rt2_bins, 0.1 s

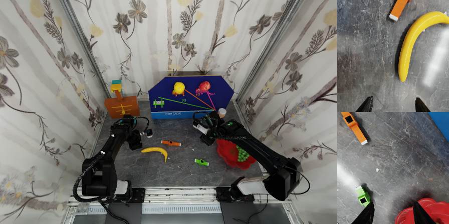R 274 -147 183, 33 15 -93, 74 -65 16, 51. L 273 249 115, 17 -28 -95, -95 -31 -8, 56. Camera -119 86 912, 63 -2 -78, -1 -100 1

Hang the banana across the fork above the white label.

0 122 128 121 124 134 135 120 128 128 128 128 128 127 106
